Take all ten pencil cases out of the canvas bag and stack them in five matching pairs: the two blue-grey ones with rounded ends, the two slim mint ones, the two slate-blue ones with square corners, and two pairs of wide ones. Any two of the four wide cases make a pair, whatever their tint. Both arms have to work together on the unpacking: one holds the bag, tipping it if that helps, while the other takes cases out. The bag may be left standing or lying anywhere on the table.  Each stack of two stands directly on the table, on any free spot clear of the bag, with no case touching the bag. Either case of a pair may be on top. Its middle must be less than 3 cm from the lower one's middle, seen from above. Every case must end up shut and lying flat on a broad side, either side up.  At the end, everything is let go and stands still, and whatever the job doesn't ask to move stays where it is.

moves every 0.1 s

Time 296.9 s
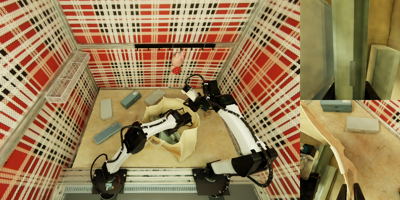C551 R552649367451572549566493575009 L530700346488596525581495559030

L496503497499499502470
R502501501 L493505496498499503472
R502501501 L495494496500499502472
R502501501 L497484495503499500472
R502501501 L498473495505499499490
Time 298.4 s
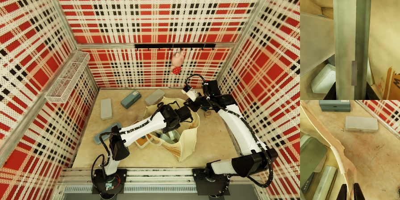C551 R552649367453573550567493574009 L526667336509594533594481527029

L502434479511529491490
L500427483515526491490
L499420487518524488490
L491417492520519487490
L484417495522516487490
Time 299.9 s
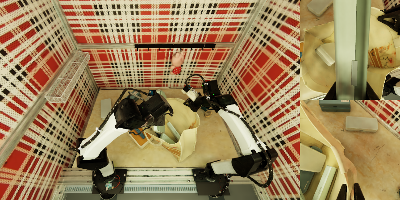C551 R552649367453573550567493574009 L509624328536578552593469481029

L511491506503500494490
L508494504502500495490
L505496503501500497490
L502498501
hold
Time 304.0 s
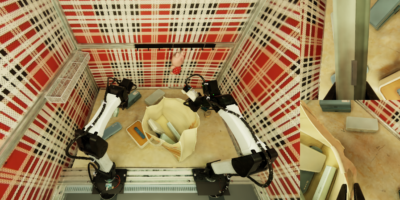C551 R552649367452572550567493574009 L443658372460582540591539512029

L471528517493494514490
L476524512493495512490
L476524512493495512490
L475524513493495513490
L470527516493494514490
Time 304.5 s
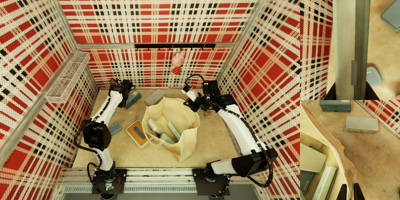C551 R552649367452572550567493574009 L435668380446579530584552514029

L475522512494495512490
L476519512495495512490
L475517513495495513490
L471522516494494515490
L475517512495495512490
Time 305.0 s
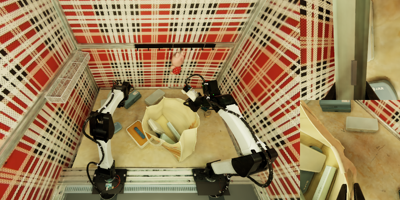C551 R552649367452572550567493574009 L425679388434573521575564515029

L475517511495496512490
L474515512496496513490
L471518515495495514490
L475517511495496513490
L478515508495496512490
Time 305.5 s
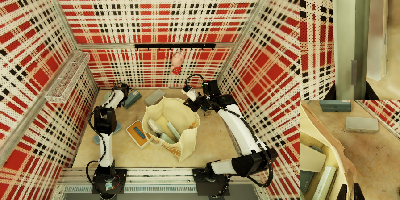C551 R552649367452572550567493574009 L417689394425565514566573516029

L481509505496497511490
L483506506497497510490
L484506504497498509490
L486505502496498508490
L488504500496498507490
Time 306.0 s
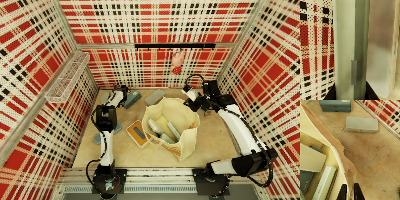C551 R552649368452572550567493574009 L411693398420559511560578516029

L490503500497498507490
L491503499497498506490
L491503499496498506490
L491503499496498506490
L492502497496499505490
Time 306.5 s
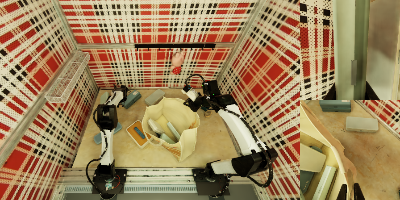C551 R552649368452572550567493574009 L409695400418556510557581516029

L494501495496499505490
L495499494497499504490
L496499494497499504490
L497500494496499503490
L497500493496499503490
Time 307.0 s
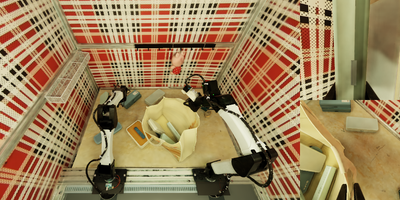C551 R552649368452572550567493574009 L408695400417555509556581516029

L497500493496499503490
L498500495497499502490
L499500496
L500500498
hold
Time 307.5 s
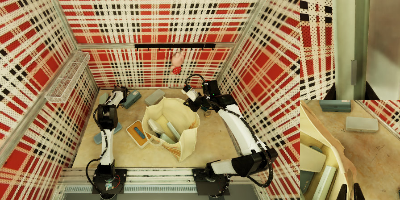C551 R552649368452572550567493574009 L408696398416553507554583513029

hold
hold
hold
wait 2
L500505503500499500490
L500510506499497500490
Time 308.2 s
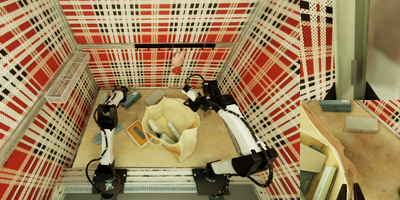C551 R552649368452572550567493574009 L408696399416553507553583515029

L500513505
L500514501
L500509496498499500540
L500504497499500499540
L506504499499500499537
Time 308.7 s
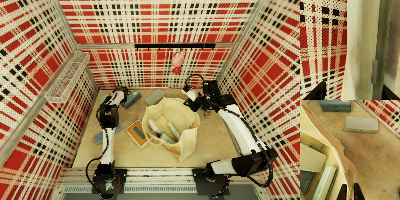C551 R552649368452572550567493574009 L408699401415553505553583516067

L512505500499500499507
L522499505501500499500
L530493509502500499500
L536475512504503498500
L536460511505504497500
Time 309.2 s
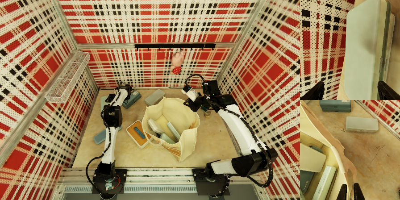C551 R552649368452572550567493574009 L416694406415553509553582522072

L536456498498510498500
L538461486490515499500
L542469475482521500500
L545461474483524500500
L545453475487525498500
